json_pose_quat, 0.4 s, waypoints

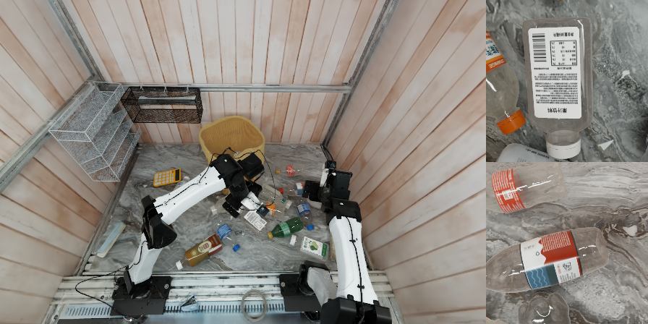R 291 -366 224, 72 -15 -68, -21 -98 0, 95. L 232 -83 197, -2 -25 -97, -70 69 -17, 93. Camera -125 -57 882, 64 -2 -77, -2 -100 1
{"right": {"position": [0.291, -0.366, 0.224], "rotation": [0.040, 0.911, -0.096, 0.398], "gripper": 0.095}, "left": {"position": [0.232, -0.083, 0.197], "rotation": [0.058, 0.375, -0.918, 0.115], "gripper": 0.093}}

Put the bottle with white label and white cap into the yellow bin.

{"right": {"rotation": [0.040, 0.912, -0.095, 0.398]}, "left": {"position": [0.224, -0.139, 0.061], "rotation": [0.034, 0.394, -0.914, 0.093], "gripper": 0.094}}
